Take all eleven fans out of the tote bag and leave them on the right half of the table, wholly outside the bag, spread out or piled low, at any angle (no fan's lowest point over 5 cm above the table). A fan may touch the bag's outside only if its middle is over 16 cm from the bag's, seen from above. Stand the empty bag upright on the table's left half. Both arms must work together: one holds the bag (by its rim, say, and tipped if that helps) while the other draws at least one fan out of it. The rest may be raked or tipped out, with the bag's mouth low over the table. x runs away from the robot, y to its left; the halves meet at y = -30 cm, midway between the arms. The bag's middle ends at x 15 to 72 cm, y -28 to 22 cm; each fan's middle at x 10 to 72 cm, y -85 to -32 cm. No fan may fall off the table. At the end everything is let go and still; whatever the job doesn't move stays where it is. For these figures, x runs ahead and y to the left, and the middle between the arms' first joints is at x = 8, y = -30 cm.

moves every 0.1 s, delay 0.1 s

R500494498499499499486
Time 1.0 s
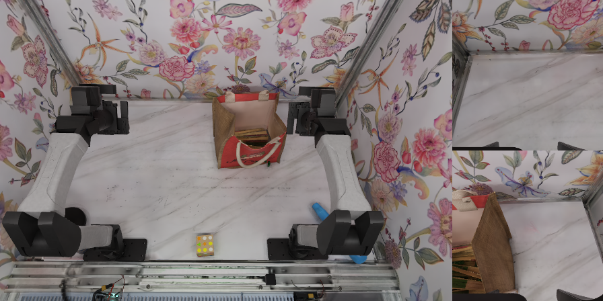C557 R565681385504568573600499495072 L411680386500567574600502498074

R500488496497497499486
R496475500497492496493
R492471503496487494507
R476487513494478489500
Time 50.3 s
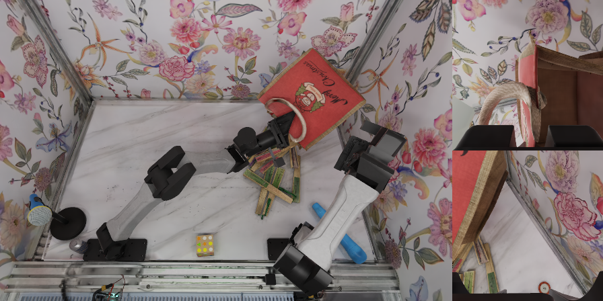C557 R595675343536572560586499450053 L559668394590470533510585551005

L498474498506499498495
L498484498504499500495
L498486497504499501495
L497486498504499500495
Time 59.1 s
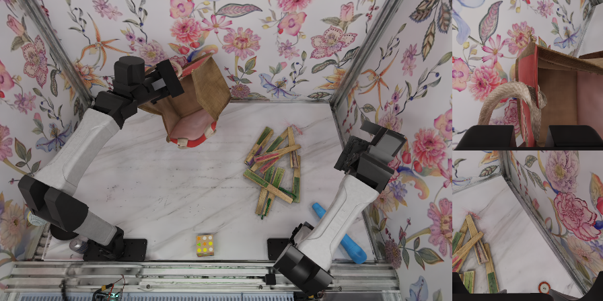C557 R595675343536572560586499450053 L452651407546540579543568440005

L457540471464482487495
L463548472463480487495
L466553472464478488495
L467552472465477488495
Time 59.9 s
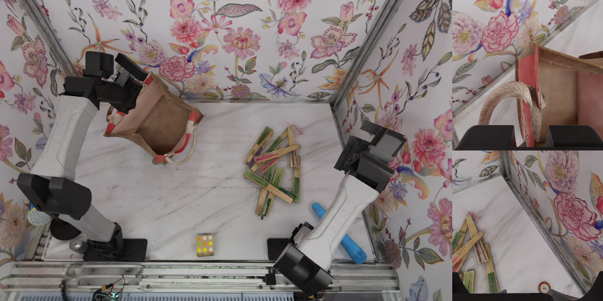C557 R595675343536572560586499450053 L423671396526575560580518443005

L467540474470474491495
L469539475471475491495
L479538480474480493495
L487536485477484495495
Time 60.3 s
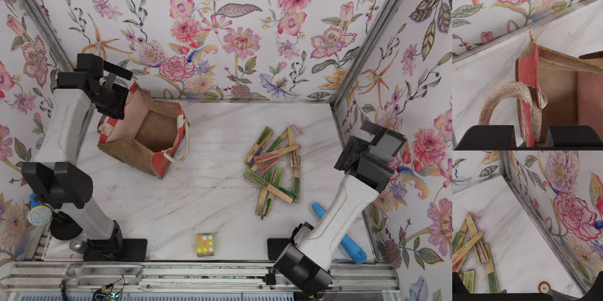C557 R595675343536572560586499450053 L413680393519586548591503459005

L497532492481489497495
L501529496484493498495
L502528492486495499495
L501527488486496499495
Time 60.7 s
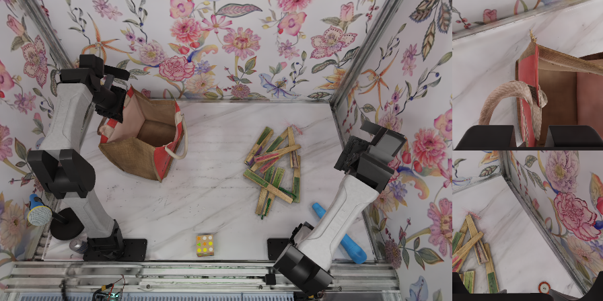C557 R595675343536572560586499450053 L411686396517590540595497468005

L501524484487497500495
L501523483487497500495
L501523483487498500495
L501523483487498500495
L502523483487498499495
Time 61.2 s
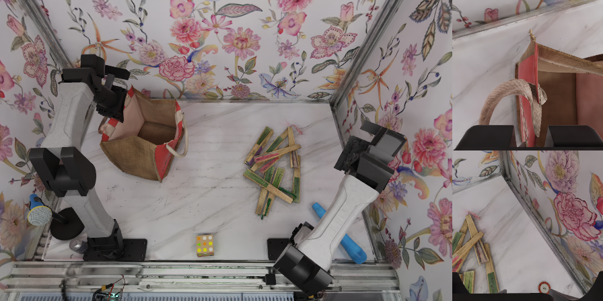C557 R595675343536572560586499450053 L411687396516590540595497469005

L502522483487498499495
L502521483488499500495
L501517484490500500495
L501508488494500500495
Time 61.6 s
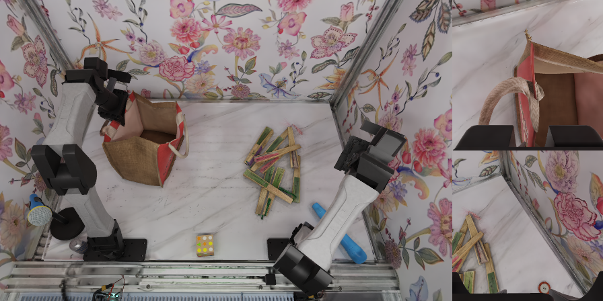C557 R595675343536572560586499449053 L411692394516593533596494471006

L500502493497500500495
L500502493
L500501493497501500539
L501501493497501500539
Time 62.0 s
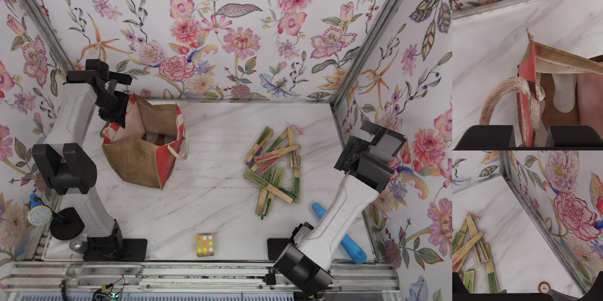C557 R595675343536572560586499449053 L411692394516593533596494471008

L500501495498500500534
L499497506503500500512
L498494511506499500500
L498494512506499500500
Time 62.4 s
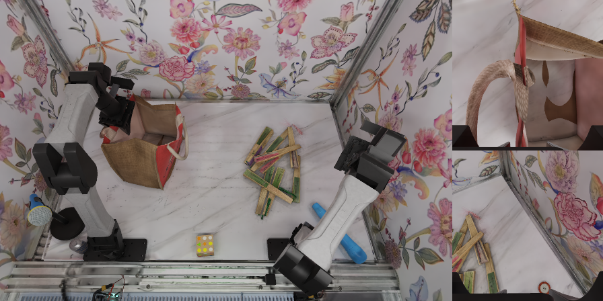C557 R595675343536572560586499449053 L412694389516595525595491471044

L498494512506500500500
L499494511506500500500
L499495508505500500500
L500495506504500500500
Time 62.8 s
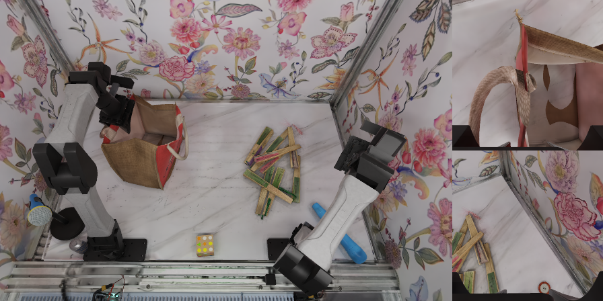C557 R595675343536572560586499449053 L411694391516595528595492471044

L500490501504500499500
L500484498505500499500
L500467492510499497500
L500451488514499496500
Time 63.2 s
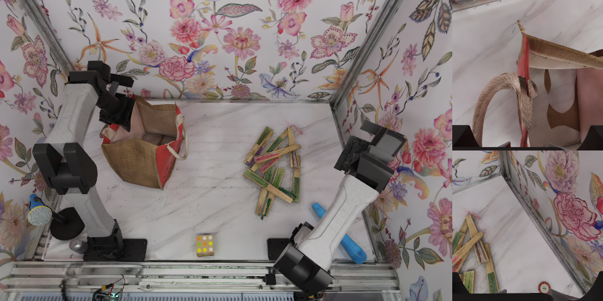C557 R595675343536572560586499449053 L411693392516594530595493470044

L501437479520499494500
L503432472522499493500
L505443461520499492500
L506457456517500492500
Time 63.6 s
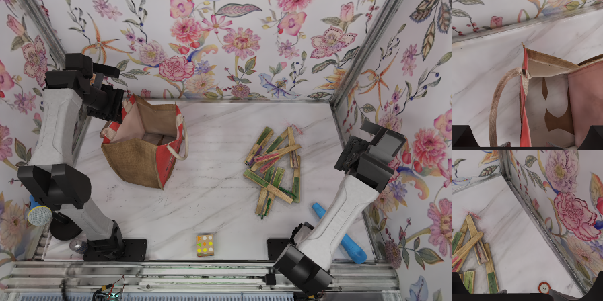C557 R595675343536572560586499449053 L410671386519582554596497471044

L506477462511501493500
L506489473506501494500
L506499487502501495500
L505504495500501496500
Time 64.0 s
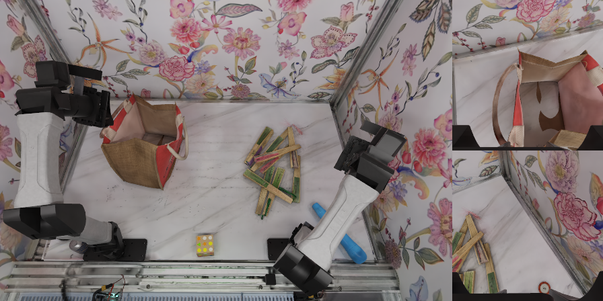C557 R595675343536572560586499449053 L410663377521575563596496472044

L504506497499501497500
L503505496
L502504496
L502504495
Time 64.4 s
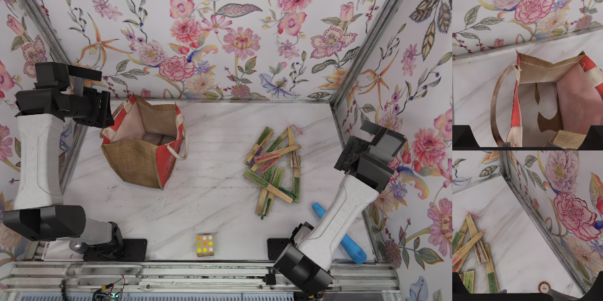C557 R595675343536572560586499449053 L411663377523574563596495471044

L502503495
L502501496
L502500497
hold
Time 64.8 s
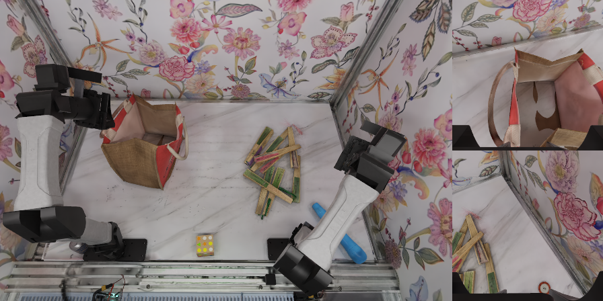C557 R595675343536572560586499449053 L411664376524574563595494471044

hold
hold
hold
hold
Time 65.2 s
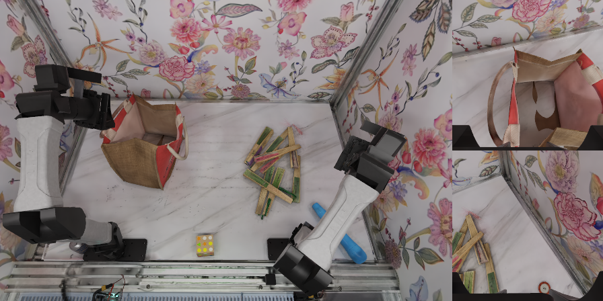C557 R595675343536572560586499449053 L412664376524574563595494470044

hold
hold
hold
hold
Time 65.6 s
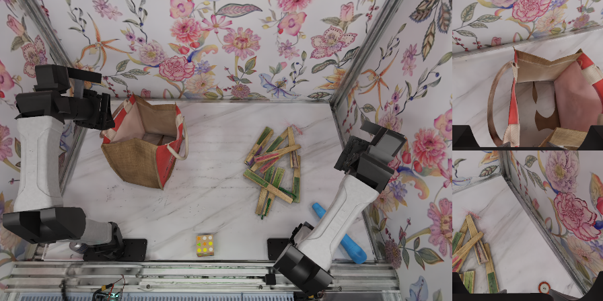C557 R595675343536572560586499449053 L412664376524574563595494470044

hold
hold
hold
hold
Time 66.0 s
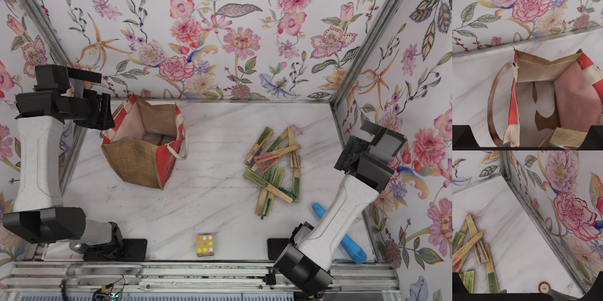C557 R595675343536572560586499449053 L412664376524574563595494471044

hold
hold
hold
hold
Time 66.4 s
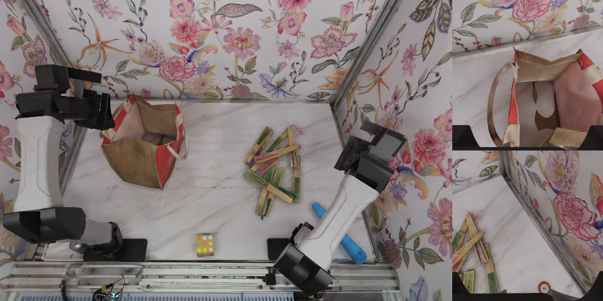C557 R595675343536572560586499449053 L412664376524574563595494471044

done
